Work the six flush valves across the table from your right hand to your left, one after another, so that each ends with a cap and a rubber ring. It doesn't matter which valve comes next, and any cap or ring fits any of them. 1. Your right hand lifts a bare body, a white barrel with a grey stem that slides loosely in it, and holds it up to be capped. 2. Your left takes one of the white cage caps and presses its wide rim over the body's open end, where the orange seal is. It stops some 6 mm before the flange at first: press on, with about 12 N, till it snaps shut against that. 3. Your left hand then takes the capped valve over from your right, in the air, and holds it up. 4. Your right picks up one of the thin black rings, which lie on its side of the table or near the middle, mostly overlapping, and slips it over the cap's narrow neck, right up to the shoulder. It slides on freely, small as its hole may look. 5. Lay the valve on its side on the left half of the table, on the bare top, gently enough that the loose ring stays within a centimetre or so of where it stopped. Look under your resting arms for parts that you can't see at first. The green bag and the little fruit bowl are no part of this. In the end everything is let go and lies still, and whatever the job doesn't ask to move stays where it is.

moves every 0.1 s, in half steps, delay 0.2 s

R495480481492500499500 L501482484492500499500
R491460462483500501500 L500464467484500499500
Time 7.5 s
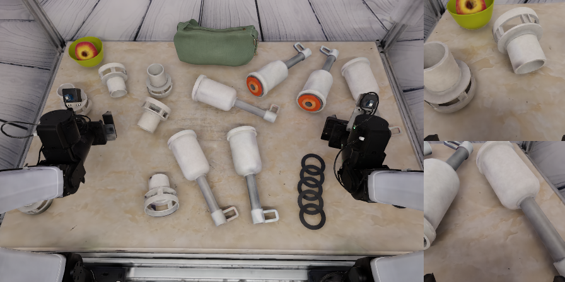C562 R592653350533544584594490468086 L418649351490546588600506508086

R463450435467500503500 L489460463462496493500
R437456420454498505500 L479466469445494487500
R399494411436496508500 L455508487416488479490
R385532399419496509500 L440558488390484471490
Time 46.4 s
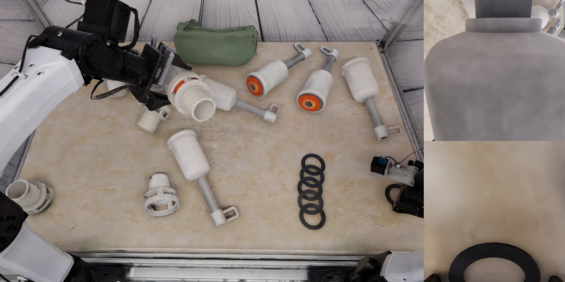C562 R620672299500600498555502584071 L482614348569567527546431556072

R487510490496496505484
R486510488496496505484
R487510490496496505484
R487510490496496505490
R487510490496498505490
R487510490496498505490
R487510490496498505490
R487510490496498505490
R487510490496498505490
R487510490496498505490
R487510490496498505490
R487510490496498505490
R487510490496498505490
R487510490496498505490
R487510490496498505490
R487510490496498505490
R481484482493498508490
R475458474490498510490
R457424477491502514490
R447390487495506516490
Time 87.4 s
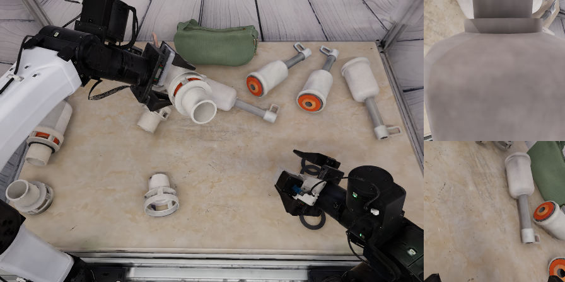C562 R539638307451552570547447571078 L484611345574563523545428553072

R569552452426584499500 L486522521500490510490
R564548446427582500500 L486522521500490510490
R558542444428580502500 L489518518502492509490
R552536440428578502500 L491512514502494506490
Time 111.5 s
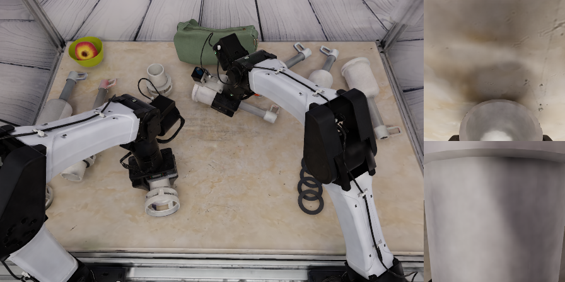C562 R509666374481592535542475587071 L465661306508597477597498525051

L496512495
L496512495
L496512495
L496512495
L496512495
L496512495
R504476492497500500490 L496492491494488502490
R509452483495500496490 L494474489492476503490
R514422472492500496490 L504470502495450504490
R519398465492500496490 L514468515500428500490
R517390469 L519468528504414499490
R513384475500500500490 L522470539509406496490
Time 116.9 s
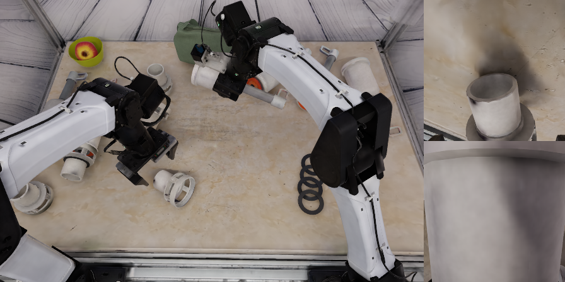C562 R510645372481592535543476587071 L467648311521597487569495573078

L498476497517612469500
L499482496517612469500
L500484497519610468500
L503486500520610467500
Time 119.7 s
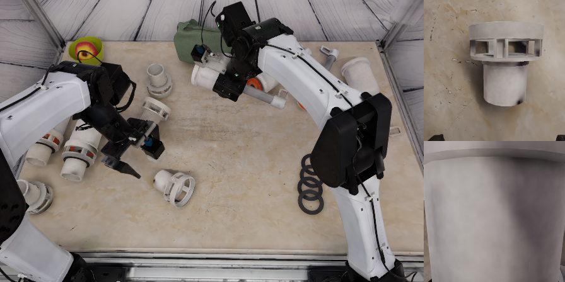C562 R510645372481592535543476587071 L461646317540588473448498415078

hold
hold
hold
hold
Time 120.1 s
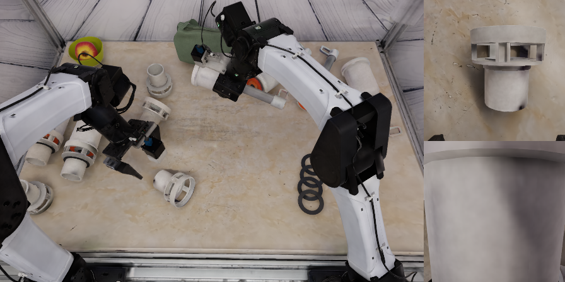C562 R510645372481592535543476587071 L461646317543586472448498414078

L511520494503500500500
L521536491507502500500
L529550485507502500500
L536550488509502498500
L538544494510500497500
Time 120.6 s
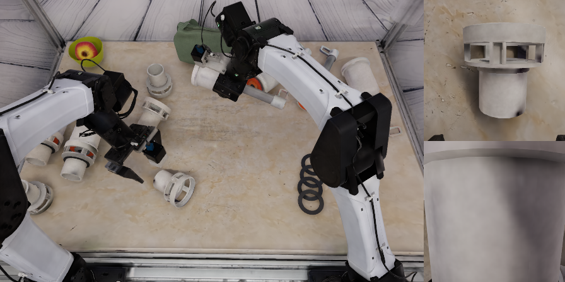C562 R510645372481592535543476587071 L462651315542586471448497415078

L535542496509498498500
L532534499507496500500
L527530499504498499500
L522524499
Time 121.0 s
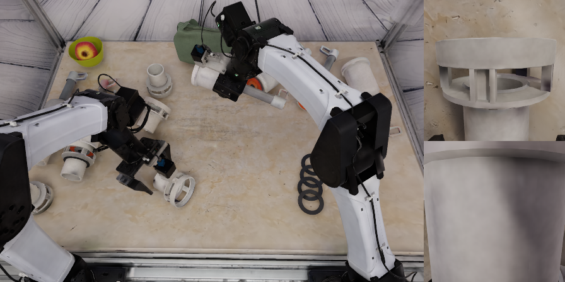C562 R510645372481592535543476587071 L466659311542586471447498415078

L518522497
L512512493500498500500
L508504494
L508500497
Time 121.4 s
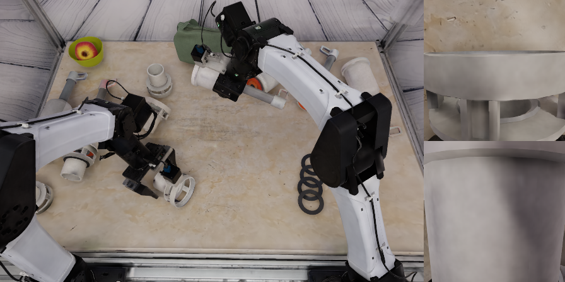C562 R510645372481592535543476587071 L468663310542586472447498415078

L506498498
L507498500
L507496500
L507496500500502500460
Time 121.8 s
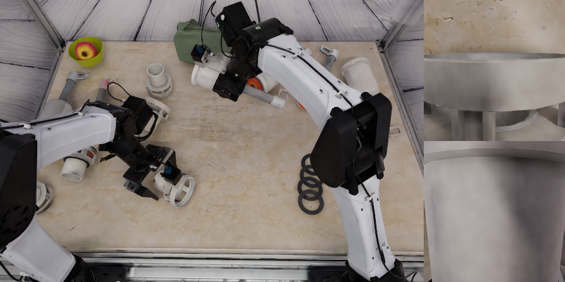C562 R510645372481592535543476587071 L469664310542586472448498415078

L504496499500502500460
L503496500500500500474
L501496502500500500484
L501496502500500500484
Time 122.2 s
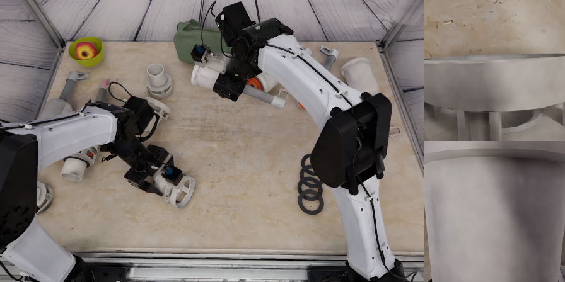C562 R510645372481592535543476587071 L469664309542586472447498415051

L501496502500500500484
L501496502
L501496502
hold
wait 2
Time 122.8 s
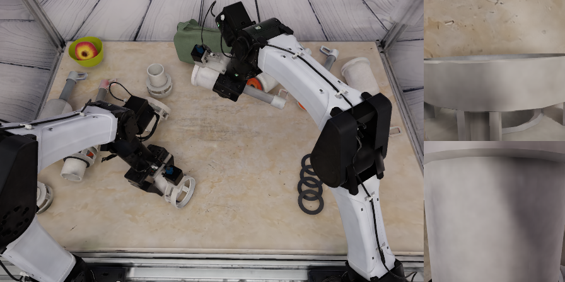C562 R510645372481592535543476587071 L469663310542586472447498415051

hold
hold
R490462503527482499490 L492472493497500502490
R481424505554462502490 L483444485492502503490
R477400487577440499490 L479406483488500504490
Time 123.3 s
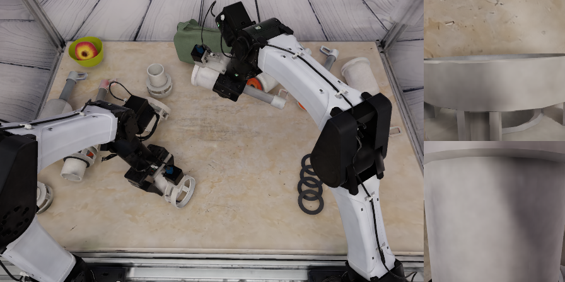C562 R510646372481592535542475587071 L469663309542586471447497415051

R465374481597424502490 L473380481487496503490
R460386468599418505490 L483382475472474506490
R459410456595414506490 L493394465456452508490
R460430448588414513490 L509414453436434511490
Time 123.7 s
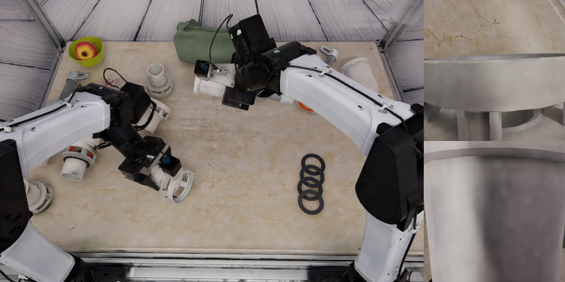C562 R512637364470581551519453586071 L469650310541586469448494415051

R460440438583412517490 L520422450426420511490
R464434429581412527490 L524420449423416511490
R469424426581412537490 L525418451424414510490
R473420418575410546490 L528414454426414509490
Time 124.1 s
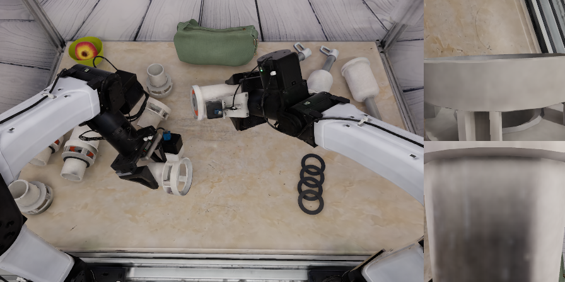C562 R509632351444560557490427567071 L470638305548578460476468409051

R472422408572408551490 L527414457426414509490
R482452423548428544490 L527418457423416508490
R492482440528448534490 L527422457420416508490
R493488465519468521490 L526428455419416509490
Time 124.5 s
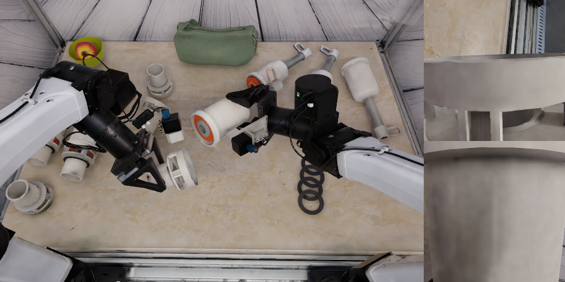C562 R508627339415532543487410540071 L474627298561567458514438422051

R492494483511480512490 L527428459420416508490
R491500494505488506490 L530440470431426505490
R494508502501492504490 L532452486442436504490
R495514504 L531482511466460501490
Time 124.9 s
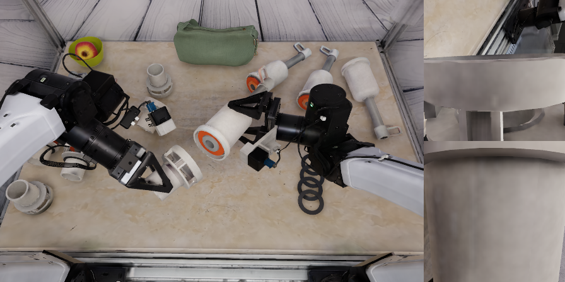C562 R507623332407518531491405529071 L477615290575556463542418461051

R496516505 L531504534487482500490
R498516507 L531518547499494498490
R498508504 L532520551
L528508547509500496490
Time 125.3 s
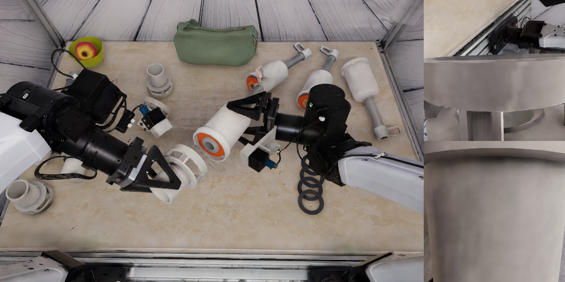C562 R506624332406517529491404528071 L481611289580551468549414486051

L523498540514500495490
L516496528512500496490
L511498522509500496490
L508500517509500496490
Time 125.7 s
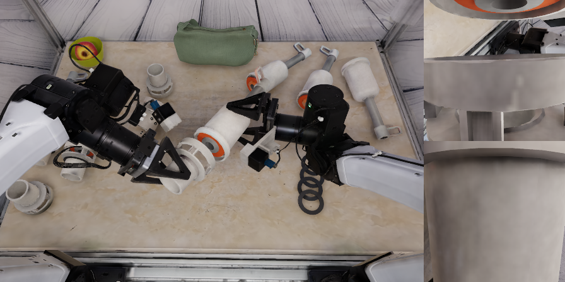C562 R506624332406517529492405529071 L484613293580551467550414488051

L507500515509502496490
L507498515509502496490
L507498515509502496490
L505500514509502496490
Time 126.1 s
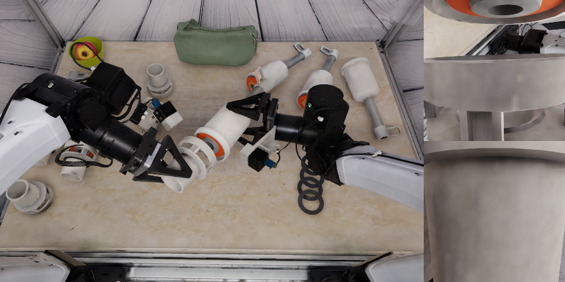C562 R506624332406517528492405529071 L484613294580551467550414488051

L503500508508500497490
L502498506506500498490
hold
hold
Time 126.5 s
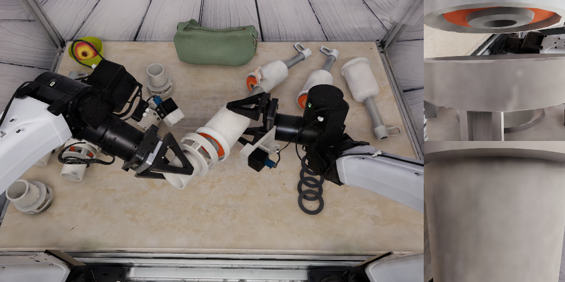C562 R506624332406517528492405529071 L485613296580551469549414485051

hold
hold
R497498500 L507506492498496501490
R495498496 L515514486500492503490
R492498493500498500490 L513514485500492503490
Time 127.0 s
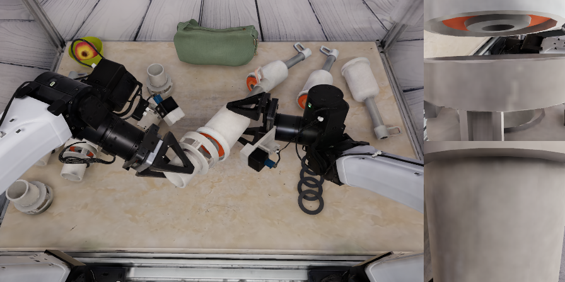C562 R506624332406517528492405529071 L485613296581551469548414484051

R492496493 L506508491500492503490
R492496493 L501504504501492504490
R494496495 L498508504499494506490
R496496498 L496510501499496506490
